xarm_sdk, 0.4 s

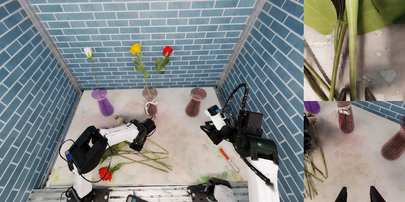R 237 -265 287, 66 44 -61, 56 -83 1, 29. L 258 68 16, 6 11 -99, 91 -41 1, 23. Camera -60 -25 846, 63 0 -78, -2 -100 -2
right.set_servo_cartesian([237.1, -265.2, 286.9, 178.7, -52.1, 35.3])
right.set_gripper_position(262)
left.set_servo_cartesian([257.8, 68.3, 16.3, 179.3, -7.4, 65.7])
left.set_gripper_position(216)

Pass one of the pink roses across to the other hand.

right.set_servo_cartesian([237.1, -265.3, 287.0, 178.7, -52.1, 35.3])
right.set_gripper_position(253)
left.set_servo_cartesian([257.3, 72.0, 13.9, 179.9, -8.0, 65.2])
left.set_gripper_position(0)
